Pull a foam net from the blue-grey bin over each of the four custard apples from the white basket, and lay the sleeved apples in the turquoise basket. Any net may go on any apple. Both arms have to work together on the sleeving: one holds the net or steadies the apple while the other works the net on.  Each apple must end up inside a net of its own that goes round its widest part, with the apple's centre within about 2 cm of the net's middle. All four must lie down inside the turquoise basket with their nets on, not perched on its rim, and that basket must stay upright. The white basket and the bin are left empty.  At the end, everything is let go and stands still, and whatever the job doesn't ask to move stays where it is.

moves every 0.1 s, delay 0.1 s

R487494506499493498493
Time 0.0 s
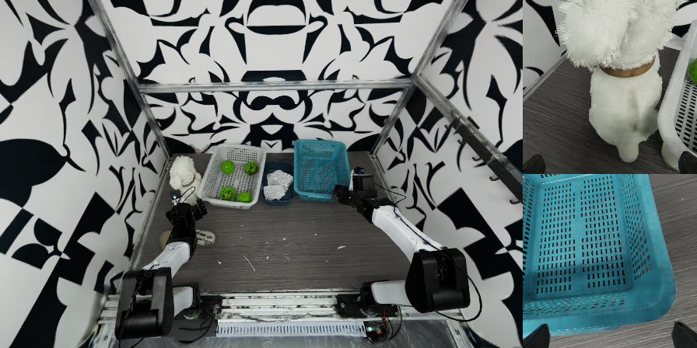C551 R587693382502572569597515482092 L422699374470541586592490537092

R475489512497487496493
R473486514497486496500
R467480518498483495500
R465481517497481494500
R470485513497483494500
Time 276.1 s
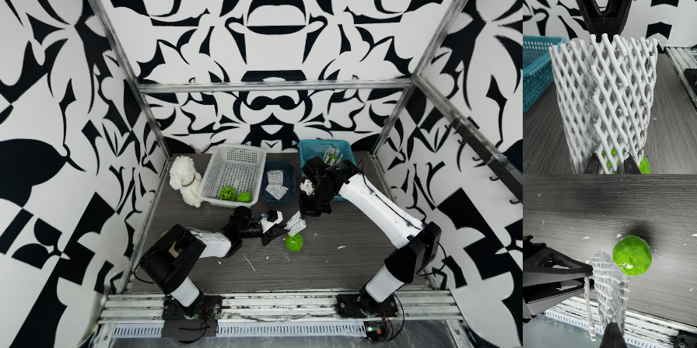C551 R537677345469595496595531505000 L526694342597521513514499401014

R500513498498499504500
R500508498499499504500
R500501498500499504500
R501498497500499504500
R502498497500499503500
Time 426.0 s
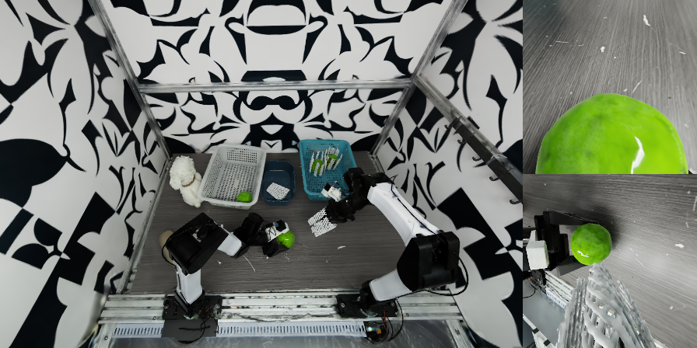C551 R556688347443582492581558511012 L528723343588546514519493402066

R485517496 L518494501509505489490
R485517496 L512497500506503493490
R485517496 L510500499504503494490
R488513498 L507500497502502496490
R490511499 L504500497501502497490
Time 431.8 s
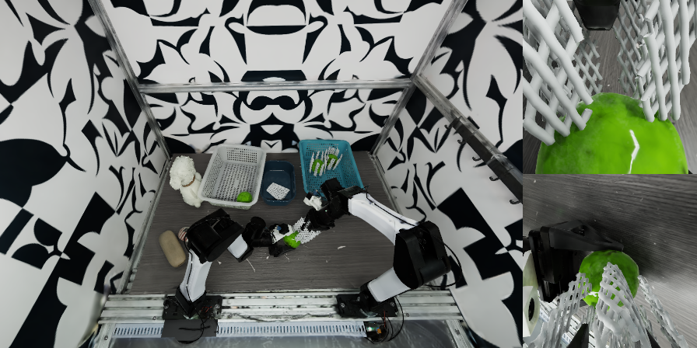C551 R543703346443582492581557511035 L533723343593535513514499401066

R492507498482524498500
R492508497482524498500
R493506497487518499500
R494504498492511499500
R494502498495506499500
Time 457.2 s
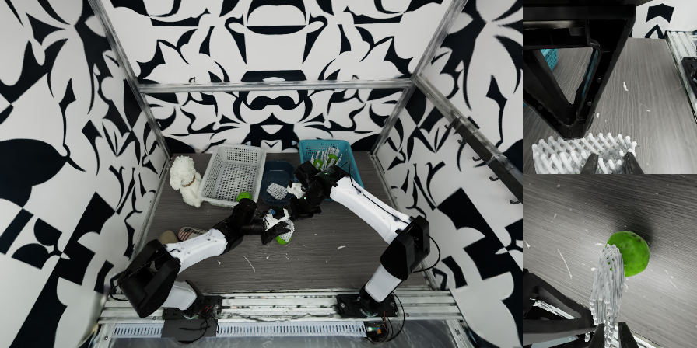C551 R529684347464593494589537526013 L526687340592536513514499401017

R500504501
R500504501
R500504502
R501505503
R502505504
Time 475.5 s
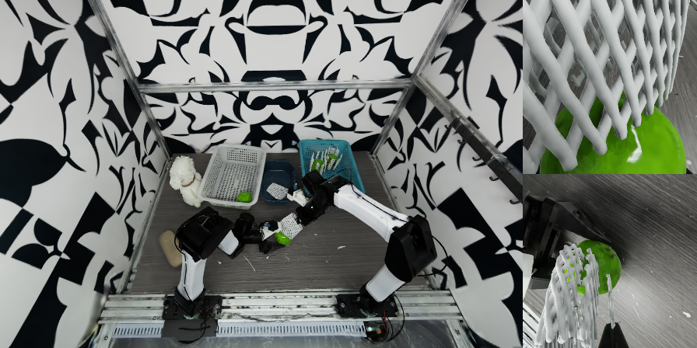C551 R536698350463593497581534548002 L523723346592536513514499401067

R503510490484526497499
R503508489484527498499
R503507489484527498499
R503507489483527498499
R503507487483527499499
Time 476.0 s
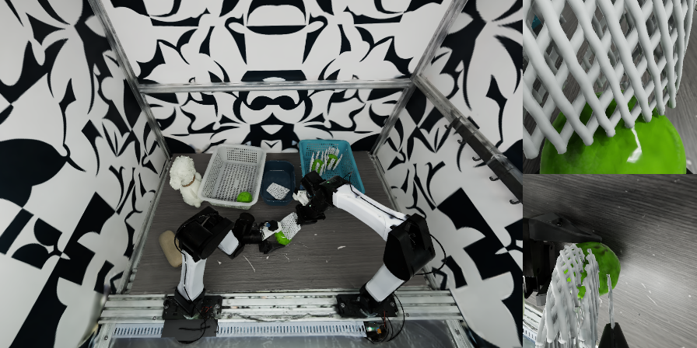C551 R537699349465593494591536520002 L523723346592536513514499401067

R502508487482527499499
R501508486482527499499
R501509485481527500499
R500509485481527500499
R502510485482526499499
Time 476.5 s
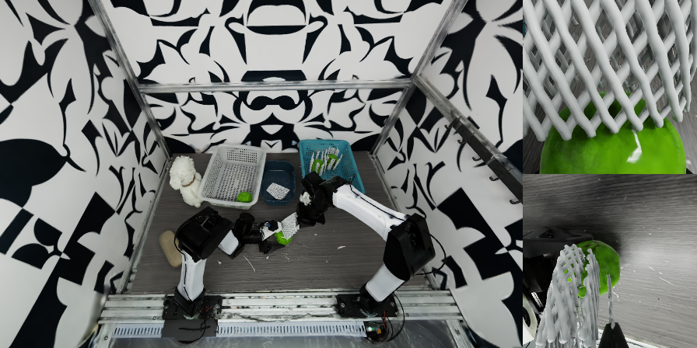C551 R536699347463592490592535482002 L523723346592536513514499401067

R502510486482527498499
R501511485482527499499
R500511483481527499499
R499512482480527499499
R499512483484519499499
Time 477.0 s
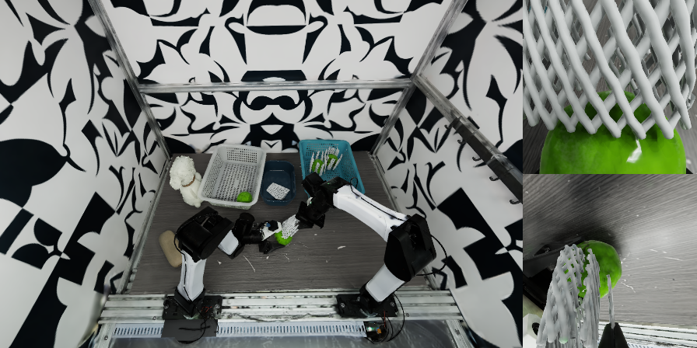C551 R536699346461592489582529451002 L523723346592536513514499401067

R500512484487512500499
R500512485490506500499
R500512486492503500499
R501512490494502500499
R501512490495501500499
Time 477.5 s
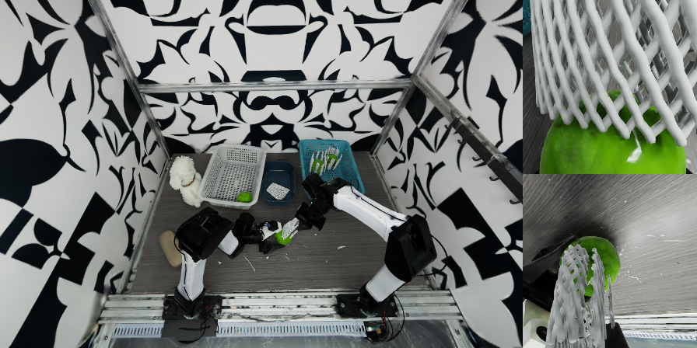C551 R536699343459590486578526443002 L523723346592536513514499401067

R501511492496501499499
R501511494497500499499
R501511495497500499499
R502511495497500499499
R501511495497500499499
R501511495497500499499
R501511495497500499499
R502511495497500499499
R502511495497500499499
R502511495497500499499
R502511495497500499499
R503502497497500499499
R505493499497500499499
R504487500500495498499
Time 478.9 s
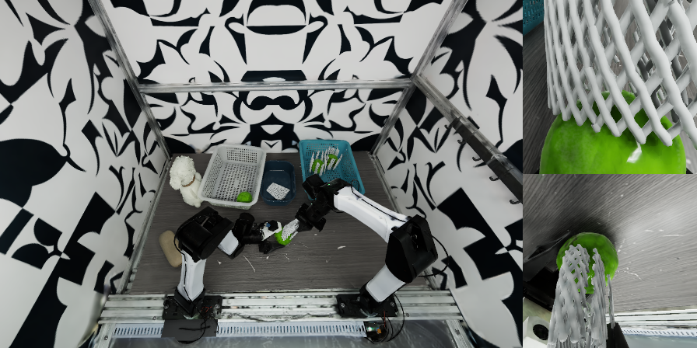C551 R536698343459590485577525442002 L523723346592536513515498401067

R502481503504490497499
R500481503508484497499
R499486501511479495499
R500492499512477494499 L500501500
R500495500513476493499 L500502500
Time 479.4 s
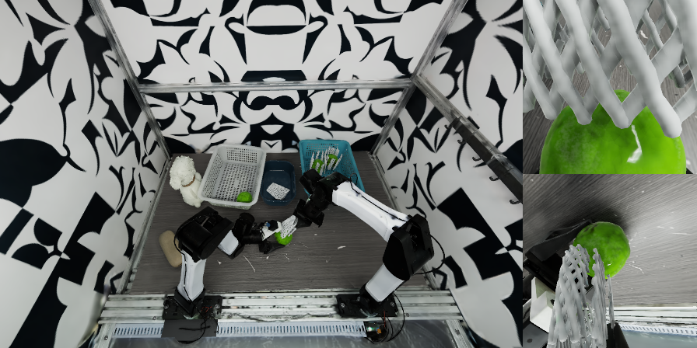C551 R533692343463592486587529461002 L523723346592536513515498401067

R501494503514476493499
R500493504514475494499 L500502500
R500493505514476494499 L499503499
R501493505514477494499 L499503499
R502495505512482495499 L499503499
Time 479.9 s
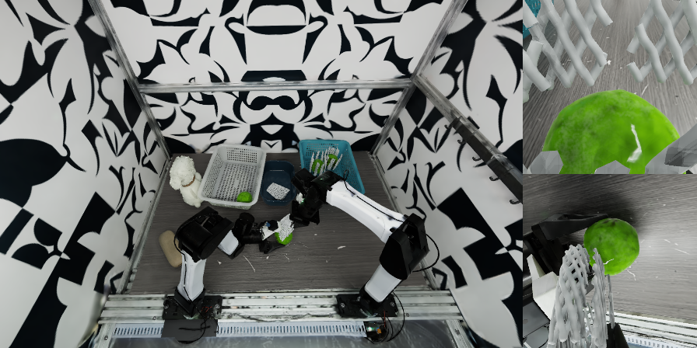C551 R530690343470595490595529491002 L523722346593535513515499401067

R502494505511482495499 L499503499
R501493506512482495499 L499503499
R500492506511483496499 L499503499
R501494505508488497499 L499503499
R503496504505493497499 L499503499
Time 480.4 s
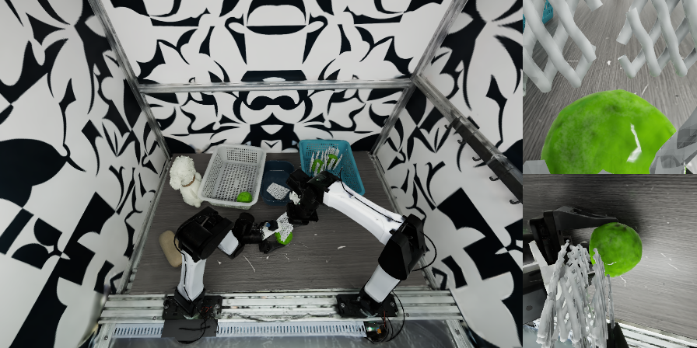C551 R529689344474596494596526509002 L523722346593535513514500401067

R503497504504496498499 L499503499
R503497504503497498499 L499503499
R503497504503498499499 L499503499
R502497503 L499503499
R501498502 L499503499
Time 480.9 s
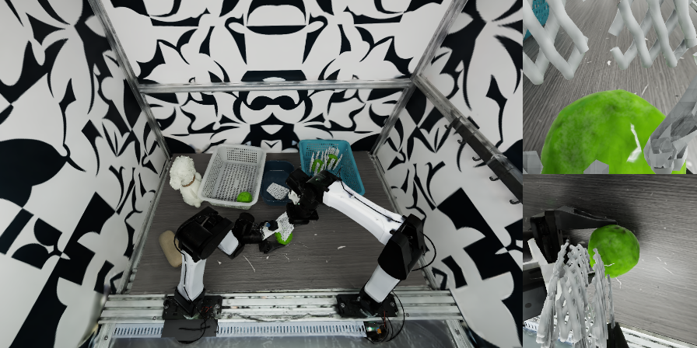C551 R530689344476597495596524513002 L523722346593535513514500401067

R501498502 L499503499
R500498501 L500502499
R500498501
R500498501
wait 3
L500500500499500500525
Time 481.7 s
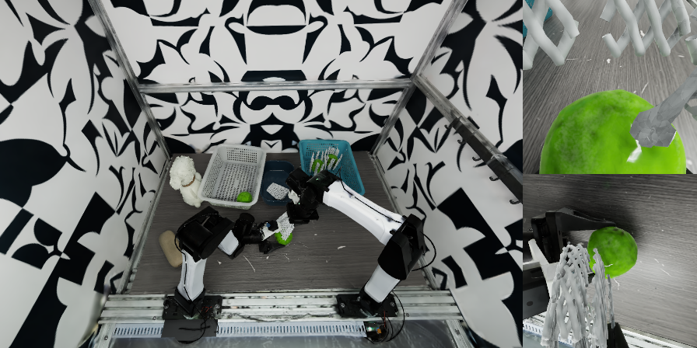C551 R530689344476597496596524514002 L523723346593536513514499401071

L500501500499500500525
L500501500500500500516
hold
hold
hold
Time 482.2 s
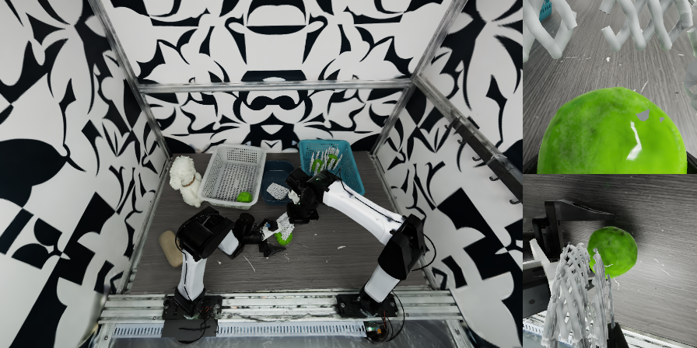C551 R530689344476597496596524514002 L523724346592536513514499401090

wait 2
L489494499
L477490497
L468485493
L463480495
L462480492503501496500
L460486487502502495500
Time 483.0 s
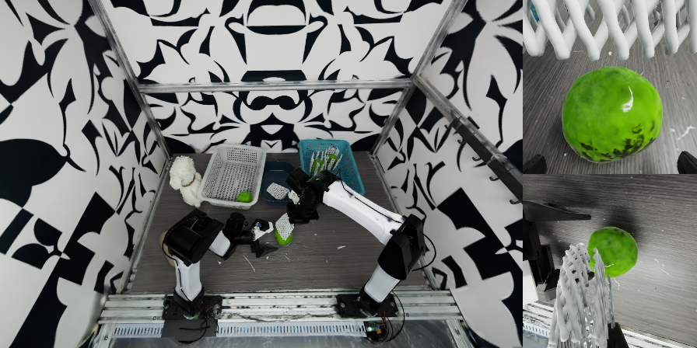C551 R530689345476597496596524514002 L510719344593535515517498401090

L469492486501503495500
R488501496 L470490486502504493500
R476503492 L468486485504505492500
R474504492 L470485487505504492500
R471508492 L471484487506504492500
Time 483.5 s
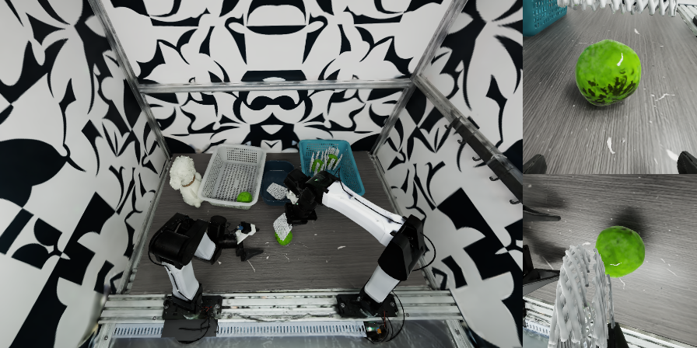C551 R524686342474596497595527516002 L496718341595528516518496402090

R474514495498502497499 L474487485505505492500
R475516495498502496499 L473489485504504493500
R481516496498502496499 L480491486503505494500
R484514497498502497499 L490493487502505496500
R486513499499502497499 L497496489501505497500
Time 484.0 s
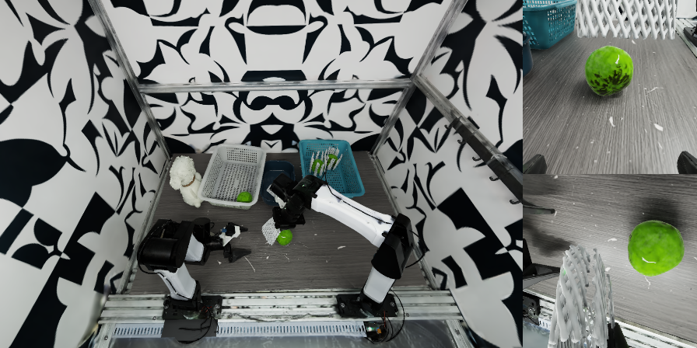C551 R516687339473596496595527515002 L488715338596521515516499401090

R486513499499501496499 L500497491500503498500
R487514499499501496499 L499496494
R489514499499501496499 L499497495
R491514499499501496499 L499496497
R491514499500501496499 L499497498
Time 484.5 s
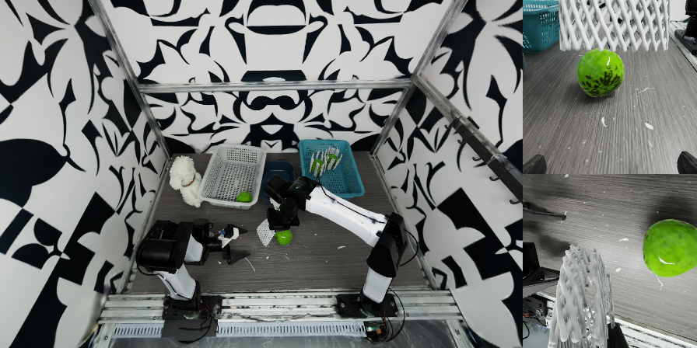C551 R511688338472596495595528514002 L488714337597520514514499401090

R490514499500501496499 L499499498
R493514500500501496499
R495514502500501496499
R498513503500501495499
R498513503500501495499
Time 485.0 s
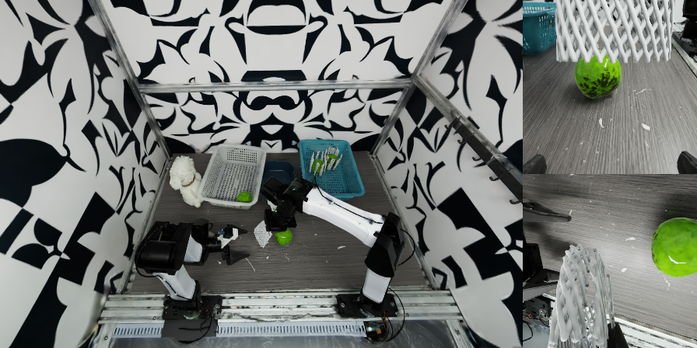C551 R509688338472596496595528514002 L488714336597520513514498401090

R499513502499500495499
R500514501499500495499
R501513500499500496499
R501508499
R501503499
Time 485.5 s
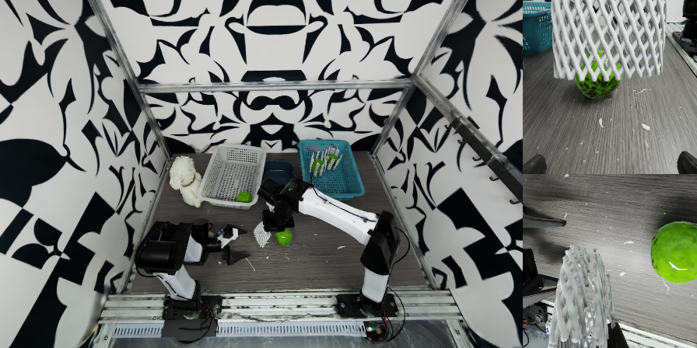C551 R509691338475597496596525514002 L488714336597520513514498401090

R501503499
R502502499
R501502499
R501502499
R501502499
R501502499
R501502499
R501502499
hold
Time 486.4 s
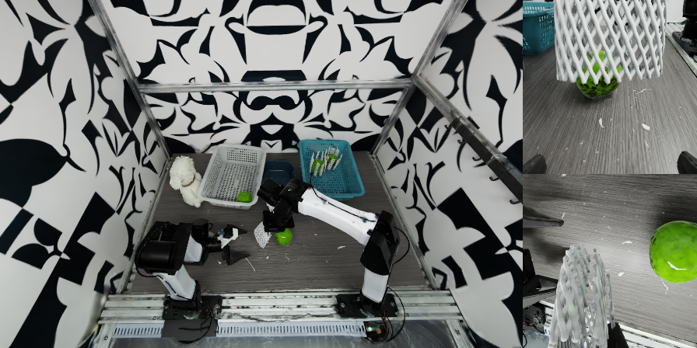C551 R509691338476597496596524514002 L488714336597520513514499401090

hold
hold
hold
R496511500497503499499
R492524500494506498499
R489535500491508497499
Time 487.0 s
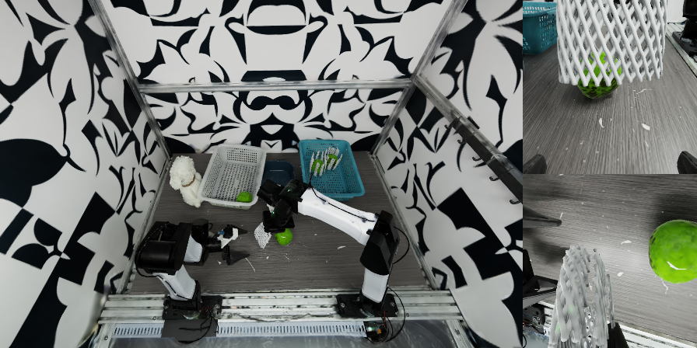C551 R508695338478597494597522510002 L488714336597520513514499401090

R488540499490509497499
R488534498492508499499 L509501502
R489528498494506501499 L518502503
R490522499497504502499 L524505505
R490518499498502502499 L524505506499499500500
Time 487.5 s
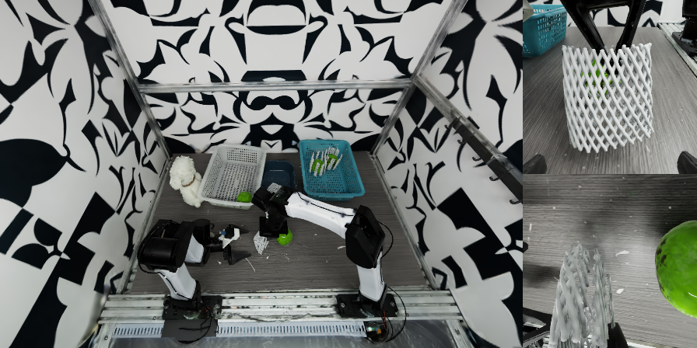C551 R506709338481598488598519500002 L493715335598519511511498401090

R492515499 L520502510501497499500
R493510499 L512499511501496499500
R495506498 L511499510501496499500
R496502498 L510499510501496500500
R497501497 L512502508
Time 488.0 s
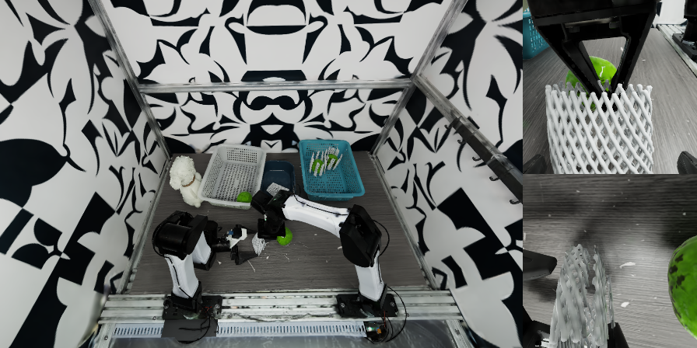C551 R505712339480597488598520500002 L497715337598518512512499401090

R499502497 L512502508
R499502497 L512503509
R499501497 L512503508500498500500
R499500498 L509503507
L506503507
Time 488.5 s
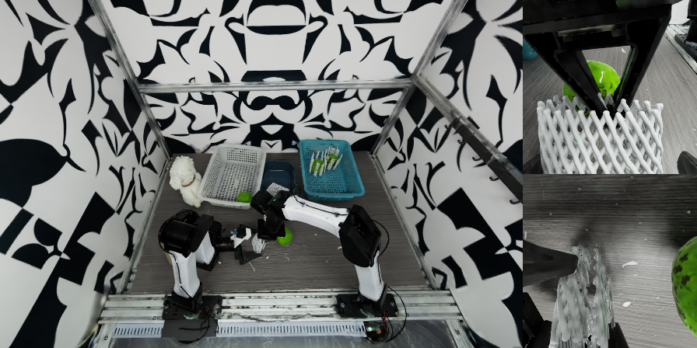C551 R504712338480597487598520499002 L500716337598518512513499401090

L504502506
L504502506
L504502505
L504503505
L503502504
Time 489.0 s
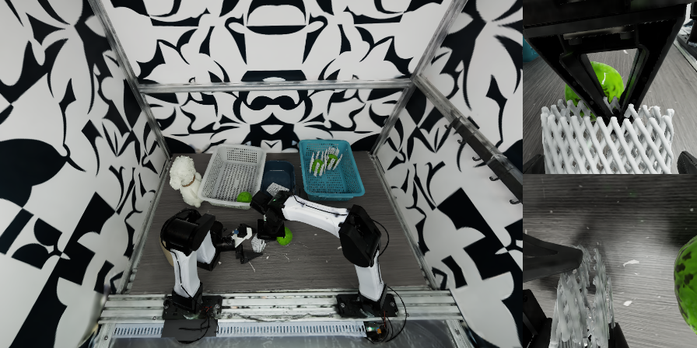C551 R504712338480597487598520499002 L501716338597518513513499401090

L501502502
hold
hold
L500500500500500500462
L500500499500500500462
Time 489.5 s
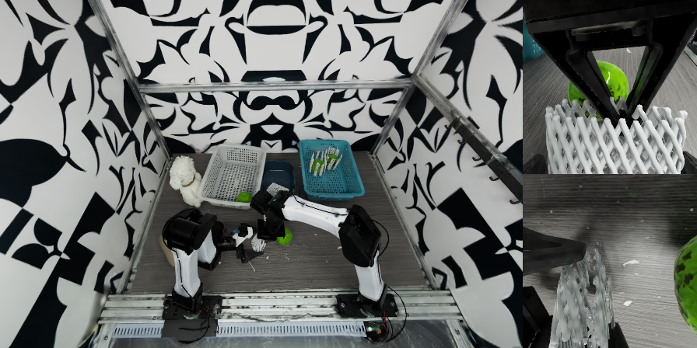C551 R504712338480597487598520499002 L501716339597519514515499401073

L500500499500500500480
hold
hold
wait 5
R500500501500500500514
R500500501500500500507
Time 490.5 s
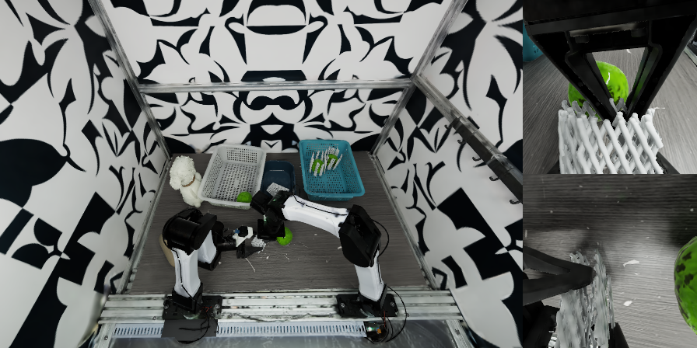C551 R504712338480597487598521499004 L501716339597519514515499401053

hold
hold
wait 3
R502491502
R505483502
R507475503
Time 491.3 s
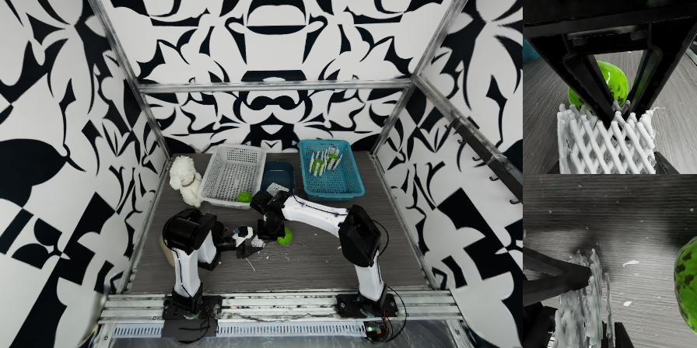C551 R505712338480597487598520499007 L501716339597519514515499401053

R508470502
R508474502
R507479501
R505483500
R503483501502499503500
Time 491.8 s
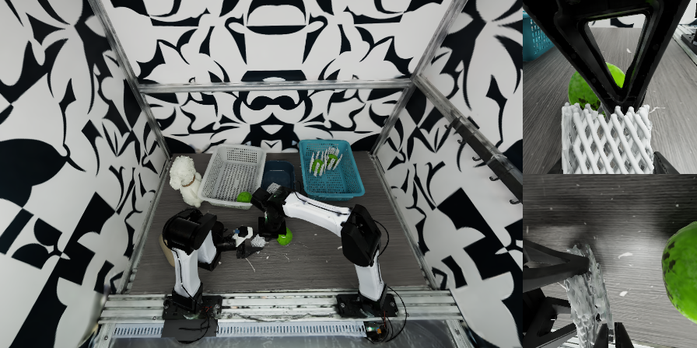C551 R506708338482597485598518499007 L501716339597519514515499401053

R501485502502499503500
R500489502502500503500
R499496501
hold
R499503500
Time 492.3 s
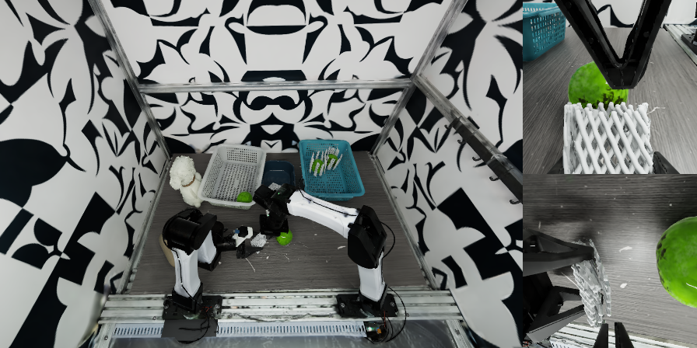C551 R507703338479597487598521500007 L501716339597519514515499401053

R499503500
R499503500
R500503499
R500503499
R500503499
R501503499
R501503499
R501503499
R498502499501499506493
R496500499502497514493
R494496500503496521500
R488488504506495526500
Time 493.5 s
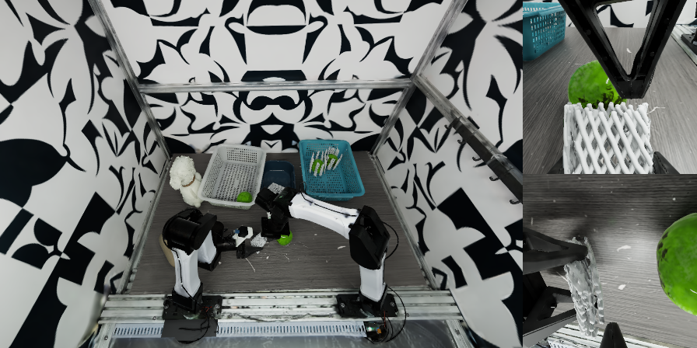C551 R509707336471595485596529500000 L501716339597519514515499401053

R482484507508495529500
R479485507508494530500
R479486506507494530500
R479486507507493531500
R481485507507494524500
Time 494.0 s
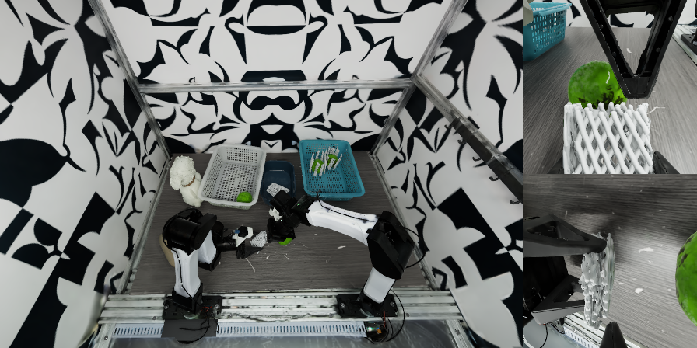C551 R507707336445583487583556504000 L501716339597519514515499401053

R483483507507495517500
R485483506506496511500
R490486504505497508500
R493489503504498506500
R494490502503498505500
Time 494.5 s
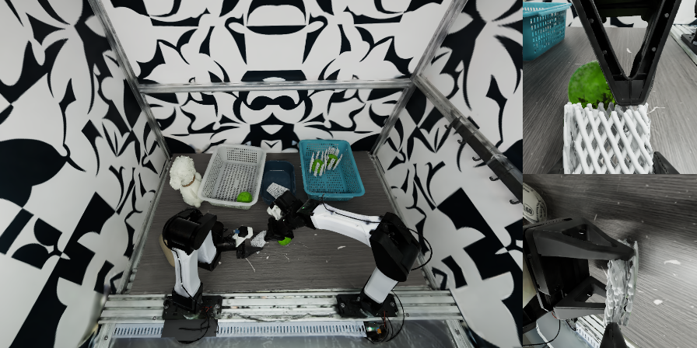C551 R503704337437577489577564509000 L501716339597519514515499401053

R496492502503499503500
R498496501
R499498501
hold
hold
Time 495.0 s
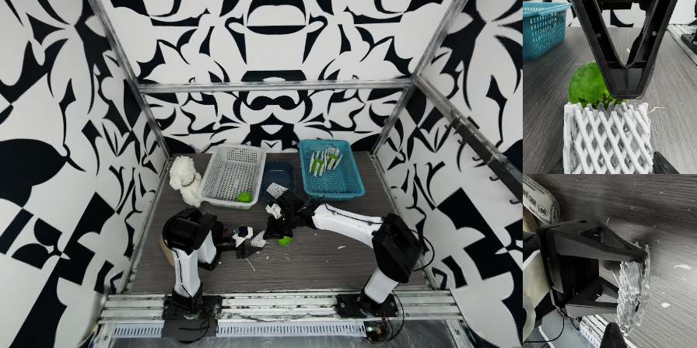C551 R503702338435576490575565510000 L501716339597519514515499401053

hold
R503502507
R506503513
R506503513
R503504509
R499505503498499497500 L500501500
R497507501498499496500
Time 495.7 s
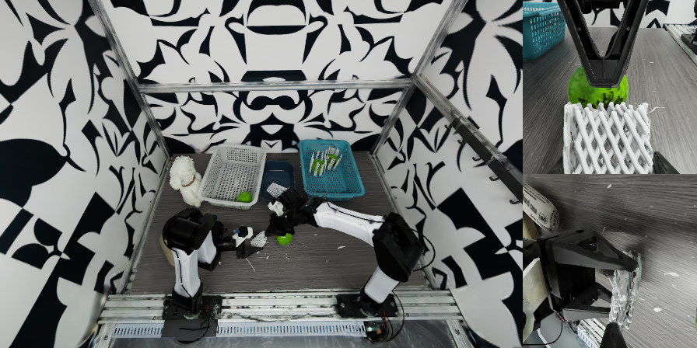C551 R504702341435576492575566511000 L501716339597519514515499401053

R496509501498499495500 L500502500
R497514501498500495500
R498517500498500494500
R497517500499500492500
R495517500500500491500
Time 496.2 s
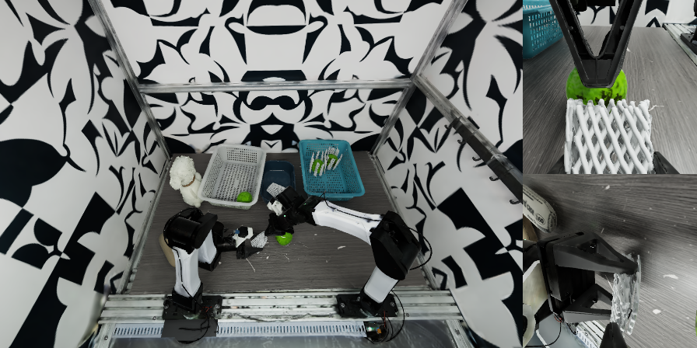C551 R504704341437577491577563511000 L501717339597519514515498401053

R494516500500500489500
R495516500500501488500
R496517500500501487500
R498518500500502486500
R500516500499502488500
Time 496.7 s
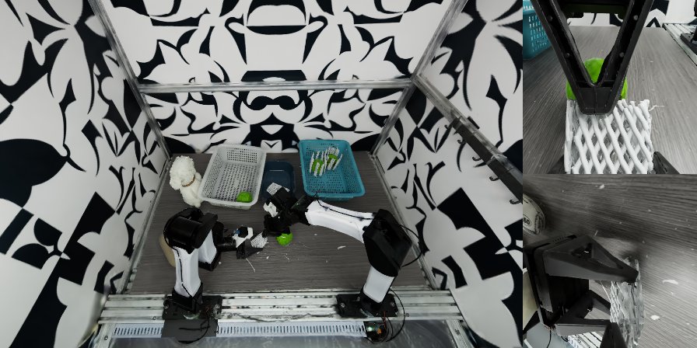C551 R501706341444583492581556514000 L501717339597519514514499401053

R502514500499502491500
R503512500498502493500
R502511500498502494500
R501510500498502495500
R501510500498502495500
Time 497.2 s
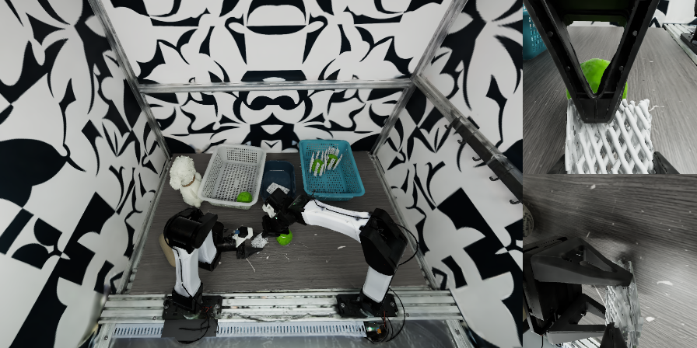C551 R502707342448585493584553514000 L501717339597519514514499401053

R500509499498502496500
R501507499498501497500
R501504499
R501503499
R501502499
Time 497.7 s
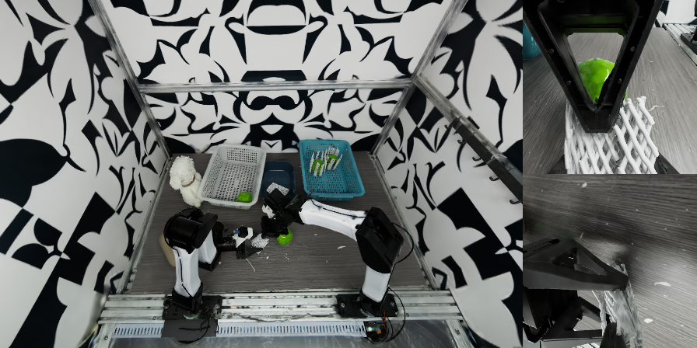C551 R501709341450586492586550512000 L501717339597519514514499401053

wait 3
R502497500
R505493500
R508490501
R510486502
R511486502500500507500
R511485503500499514500
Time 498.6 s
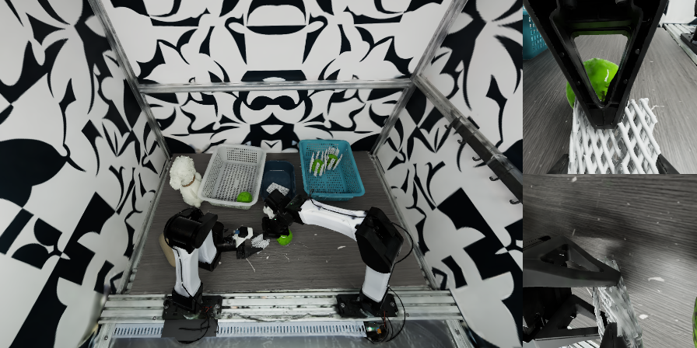C551 R503710341453587490587548511000 L501717339597519514514499401053

R509485503500499516500
R504485503501499521500
R498485502501498525500
R497485502502497521500
R494481504503497517500
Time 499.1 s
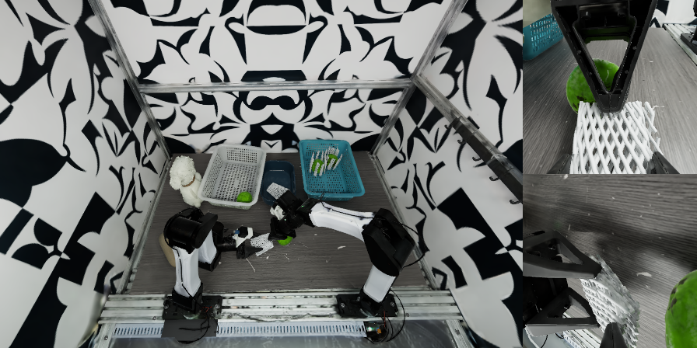C551 R508712340439578487578562505000 L501717339597519514514499401053

R491478505505497513500
R494480503505497510500
R497483502504498508500
R499484501504498507500
R499487502503499506500
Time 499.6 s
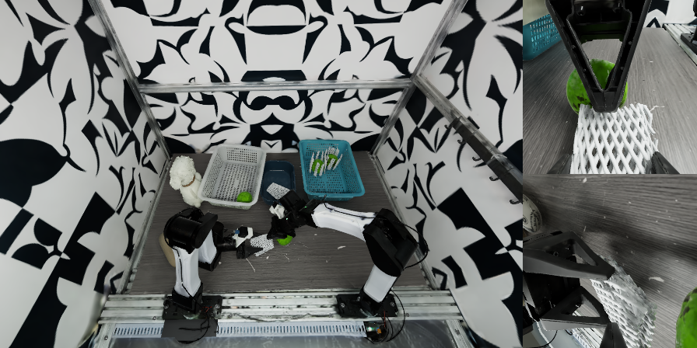C551 R506708341434574488574567508000 L501717339597519514514499401053

R500492501502499503500
hold
hold
R501502500
R501502500
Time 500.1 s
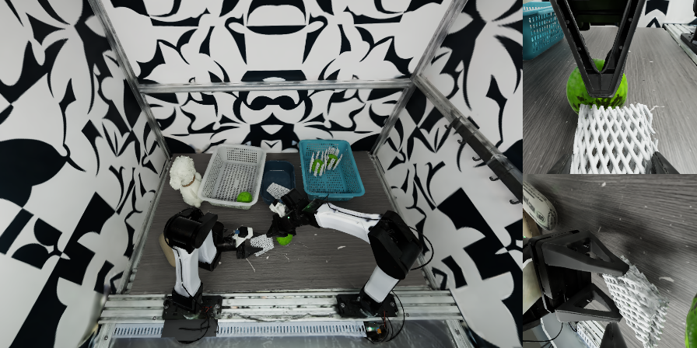C551 R506706342431572489571569510000 L501717339597519514514499401053

R501502500
hold
R501502500
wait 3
R511492500500500497500 L500500500500500500489
R522482500501500495500 L500500500500500500489
R532474500502500493500 L494495500499501507494
R536466501503500492500 L487490499499503514500
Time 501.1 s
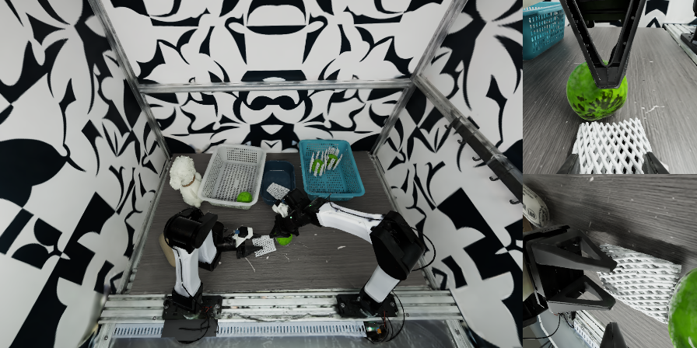C551 R513703341435575489575566509000 L501715339597521514514500401043

R525473501503499494500 L488491498499503513500
R529480498502499492500 L481508493494503517500
R534485496502499491500 L475529485486504522500
R530486497502499492500 L478527484488503518500
R530482499503499493500 L478520484491504518500
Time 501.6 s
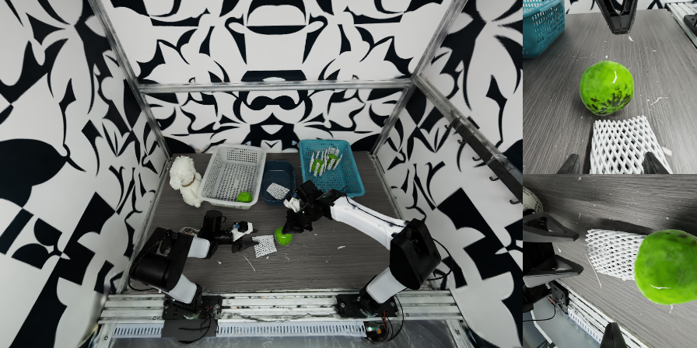C551 R523696341440580489579560509000 L496712342593535513512505401043

R528482499503499493500 L478520482492505518500
R529484499503499493500 L478515486494504517500
R521487499503499495500 L478512487495504517500
R511490499502498497500 L478512485495504516500
R504493499502499498500 L479511487495504515500
